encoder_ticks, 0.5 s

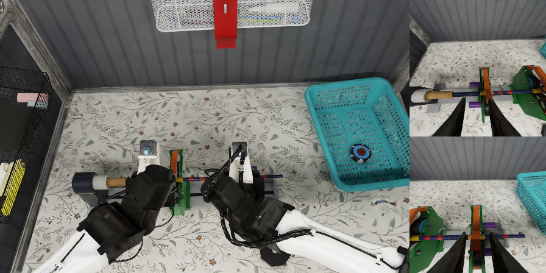R joints 53 93 66 -18 44 35, 338 -34 194, 85 1 -53, 1 -100 1, 39. L joints -40 71 56 -30 -31 -24, 317 156 226, 80 1 -60, -2 -100 -4, 35. Camera -16 -7 924, 53 7 -85, 2 -100 -7
2646,3107,2797,1841,2544,2442,39,1596,2852,2684,1703,1693,1772,35

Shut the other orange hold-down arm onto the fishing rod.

2643,3110,2789,1854,2534,2433,28,1596,2852,2684,1703,1693,1772,36
